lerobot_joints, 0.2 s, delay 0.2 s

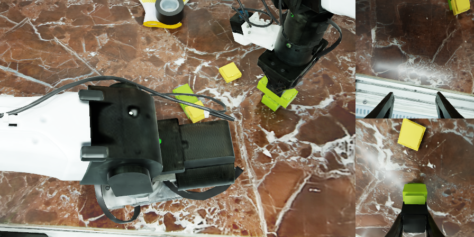R joints 25 106 78 -61 1 -26, 304 -160 72, 1 0 -100, 78 -63 0, 31. L joints -79 88 68 -67 -15 -91, 92 52 123, 26 3 -97, 21 -98 3, 54. Camera -116 -4 711, 47 3 -88, 5 -100 0
{"right_j1.pos": 25.1, "right_j2.pos": 106.2, "right_j3.pos": 78.3, "right_j4.pos": -61.4, "right_j5.pos": 0.5, "right_j6.pos": -25.6, "right_grip.pos": 33, "left_j1.pos": -78.6, "left_j2.pos": 87.8, "left_j3.pos": 67.9, "left_j4.pos": -67.3, "left_j5.pos": -15.3, "left_j6.pos": -91.0, "left_grip.pos": 57}

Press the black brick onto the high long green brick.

{"right_j1.pos": 25.0, "right_j2.pos": 106.7, "right_j3.pos": 77.6, "right_j4.pos": -60.6, "right_j5.pos": 0.6, "right_j6.pos": -25.8, "right_grip.pos": 19, "left_j1.pos": -78.6, "left_j2.pos": 87.8, "left_j3.pos": 67.9, "left_j4.pos": -67.3, "left_j5.pos": -15.3, "left_j6.pos": -91.0, "left_grip.pos": 57}
